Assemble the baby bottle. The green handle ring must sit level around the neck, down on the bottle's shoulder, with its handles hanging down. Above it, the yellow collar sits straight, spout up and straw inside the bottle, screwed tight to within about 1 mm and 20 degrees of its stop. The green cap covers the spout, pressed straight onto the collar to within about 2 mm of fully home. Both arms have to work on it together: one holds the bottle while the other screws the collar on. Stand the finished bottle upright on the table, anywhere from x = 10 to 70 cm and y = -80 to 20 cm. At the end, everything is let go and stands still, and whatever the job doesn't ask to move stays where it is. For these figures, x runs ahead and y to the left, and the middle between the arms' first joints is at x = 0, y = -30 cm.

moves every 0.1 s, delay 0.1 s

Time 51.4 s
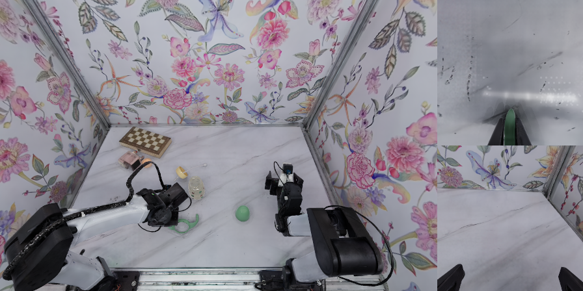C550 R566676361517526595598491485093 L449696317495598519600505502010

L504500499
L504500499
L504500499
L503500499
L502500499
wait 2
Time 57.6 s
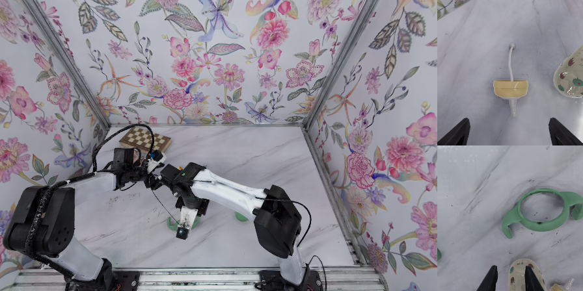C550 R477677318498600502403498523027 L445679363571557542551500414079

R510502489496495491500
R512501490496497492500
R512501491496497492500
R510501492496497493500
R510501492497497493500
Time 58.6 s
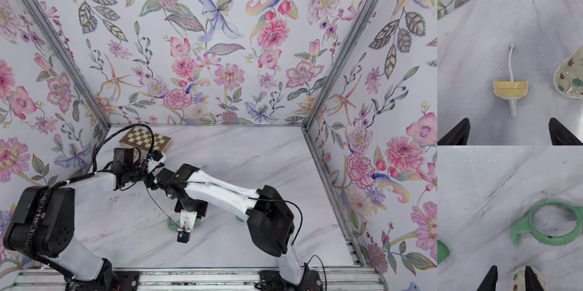C550 R480677315507600498402507518027 L445679363571557542551500414079

hold
hold
hold
R510493499500502501540 L501501492496496501460
R521487498500504501540 L502500485494491503460
R534480494501506501535 L504501478491487504466
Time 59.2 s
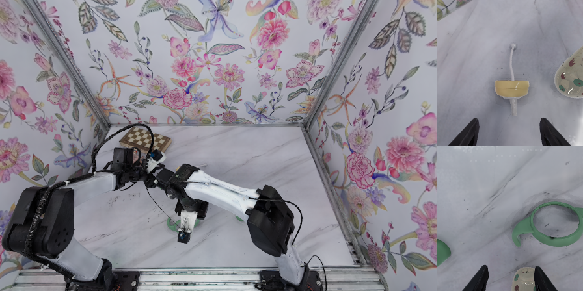C550 R481677314508600497402508518066 L444678362568558544554500416040

R541472492501508502514 L505502474489484505486
R539471492502508502508 L504506477488485504492
R537474487501509502500 L501509477486483505500
R538479482500509500500 L500511477486482505500
R538483480500509499500 L501511476486483505500
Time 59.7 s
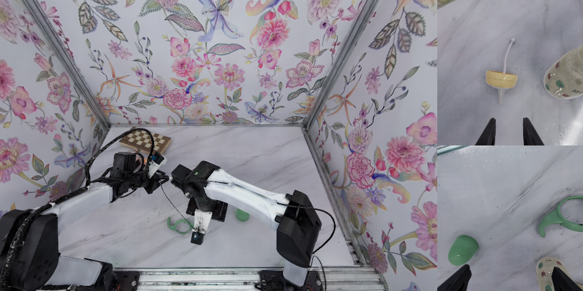C550 R495668310506600498403506525080 L446675354557566549568496426026

R536483475500510500500 L500510475486482506500
R535484470500511500500 L498510475486481506500
R531486469500511500500 L498511475486482506500
R528488465500510500500 L497512472485479507500
R525491461500510500500 L497512469484477508500
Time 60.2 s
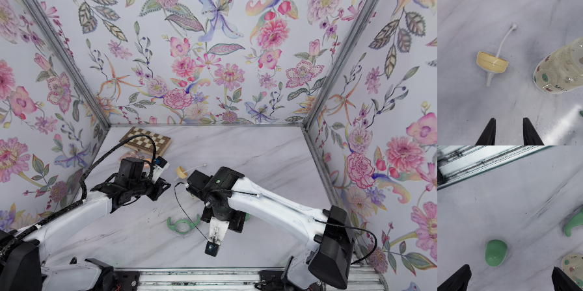C550 R506662301506600498406506534080 L448674345544574550580492441026

R519495470499509500500 L496511476487481507500
R516496474499509500500 L494508475487480507500
R513498477499509500500 L494505475487477507500
R511500480499507500500 L497501471486475508500
R508499487499506501500 L500498469486474508500
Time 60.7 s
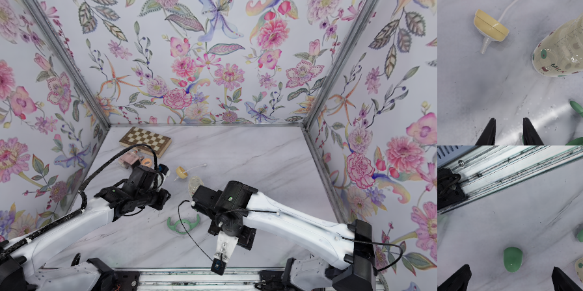C550 R511660291507600499408507539080 L450677333529585544591490461026

R505500493499505501500 L496498468486472509500
R504501495499504501500 L494501466485471511500
R504501495499503501500 L492504466484471512500
R503501495 L491507469485473512500
R502500496 L489508474487477511500
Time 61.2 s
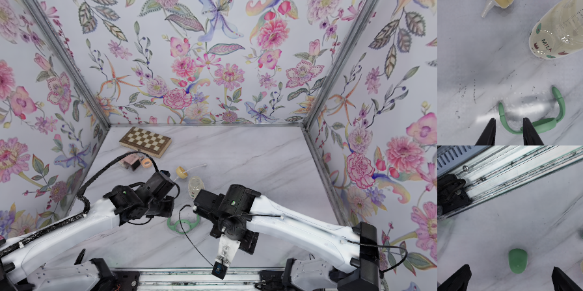C550 R513660290507600498410507542080 L453674321512593535599492489026

R500499497 L488507477489480510500
L490505481491484510500
L493504483492486509500
L494504485493489509500
L494505489495491508500
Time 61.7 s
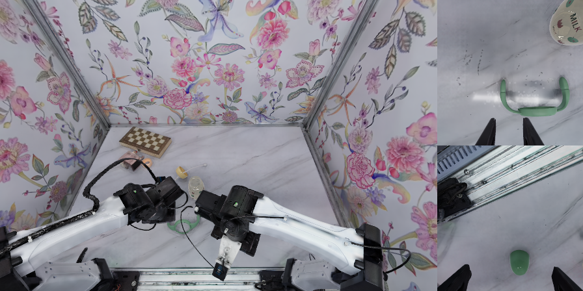C550 R513660289506600498410506543080 L453674314502596526600496508026

L494504490495492508500
L494504489495493508500
L495503489495493508500
L495504489495494508500
L495504492496496507500
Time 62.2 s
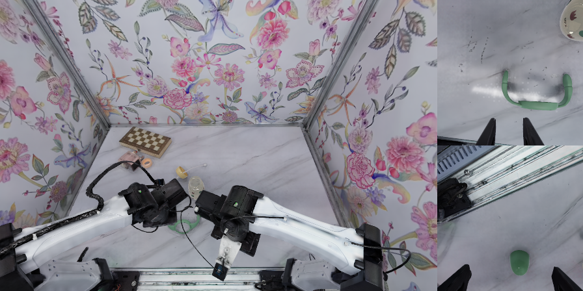C550 R513660289506600497410506543080 L453674311497597522599499517026

L495505494497498507500
L495504496497499506500
L496504496498500506500
L496504497498500506500
L496504497498500506500
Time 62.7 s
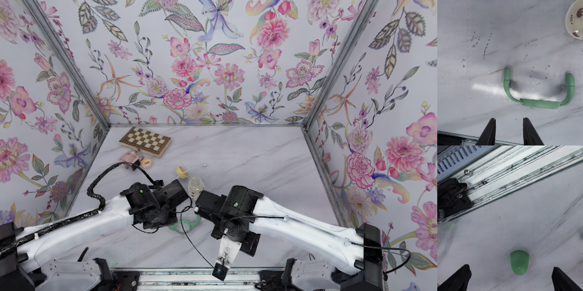C550 R513660289506600497410506543080 L453674310496598521598500518026

L496503498498500505500
L496502499499500504500
L497500500
hold
hold
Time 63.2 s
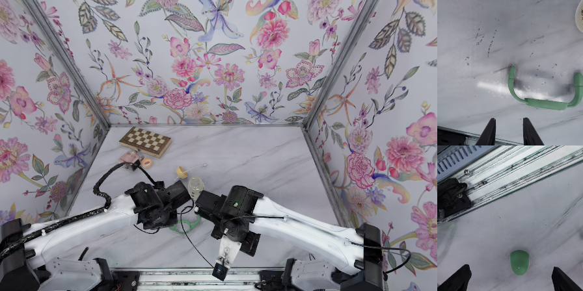C550 R513660289506600497410506543080 L452675310491598519598505518026

hold
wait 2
L500513502
L500525504
L498535506
L498539506
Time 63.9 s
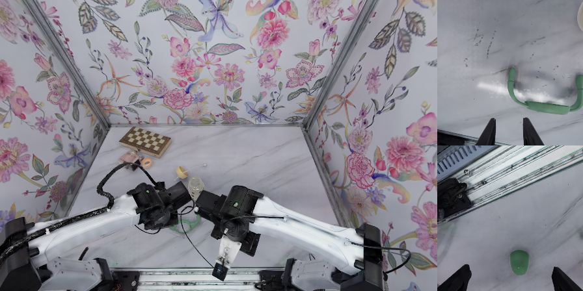C550 R513660289506600498410506543080 L451680310490598519598507518026

L500527507
L501522509502500497500
L500520508502500497500
L498521507
L497520505
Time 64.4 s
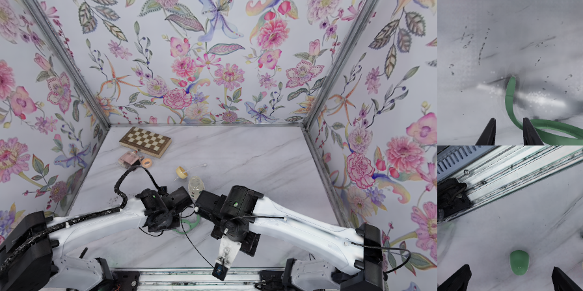C550 R513660289506600498410506543080 L451688311491598519598506519026

L498517505
L497515504
L497514504
L496514503
L496514503
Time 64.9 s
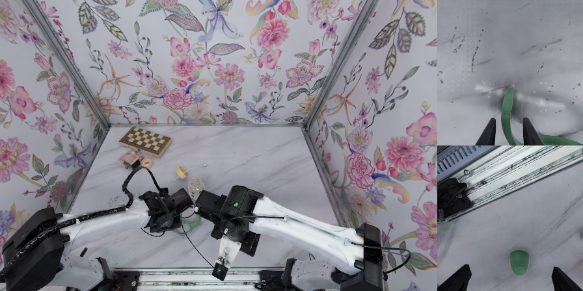C550 R513660289506600498410506543080 L452692313491598520598505519026

L495513502
L495510501
L496508501
L496506500
L495506500
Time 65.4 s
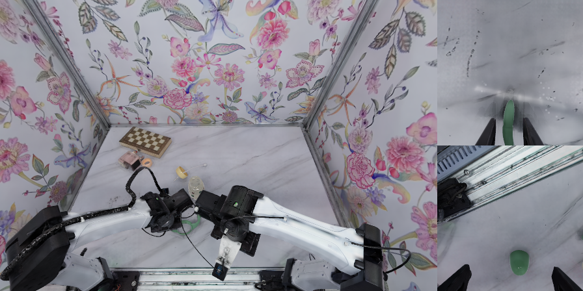C550 R513660289506600498410506543080 L452694313492598520598504519026

L495506500
L495506500
L496505499
L498503499
hold
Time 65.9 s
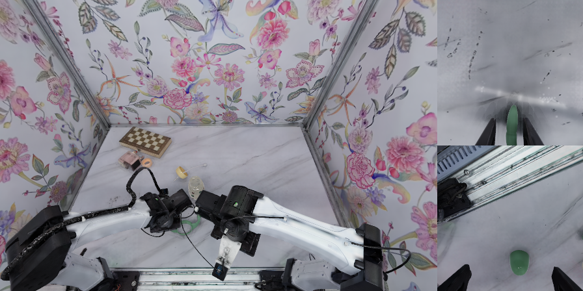C550 R513660289506600498410506543080 L451695313491598520598505519026

hold
hold
L499500499499500500474
L499500499499500500474
L500500499499500500491
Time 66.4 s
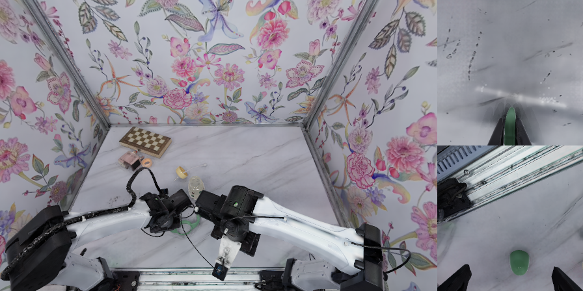C550 R513660289506600498410506543080 L450695313491598520598505518010

L500500499499500500491
L500500499499500500491
L502490499499502500491
L504480499499504500491
L509474498500510500491
L515470499501514498491
L518474497501518497491
L520478496501520497491
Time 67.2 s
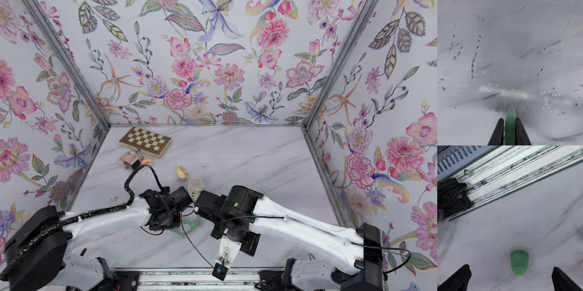C550 R513660289506600498410506543080 L452691313491598519599507509010

L520486495501520498491
L519491496501519497491
L519495497501517497491
L519498499502515496491
L519503499502513496491
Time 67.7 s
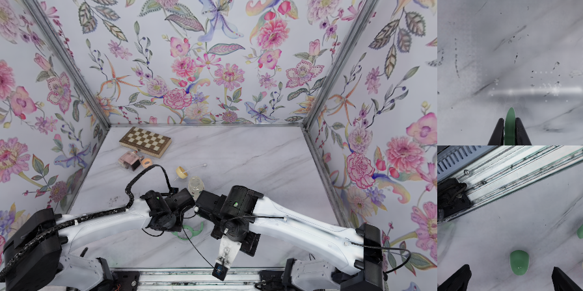C550 R513660289506600498410506543080 L455690311494598519599508488010

L518506499502512496491
L513507499501509497491
L511508499501507498491
L511507499501505498491
L510508499501505497491
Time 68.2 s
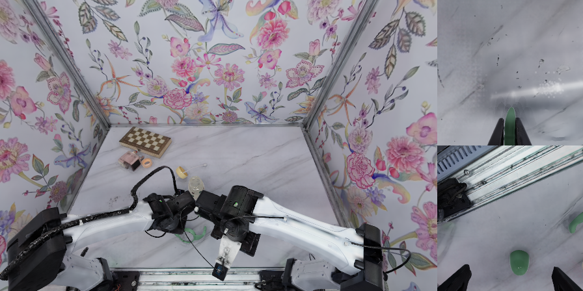C550 R513660289506600498410506543080 L458692312497598520597507479010

L509506499501504498491
L508505499501503497491
L509506500501502497491
L508505499501502497491
L508503499501502498491
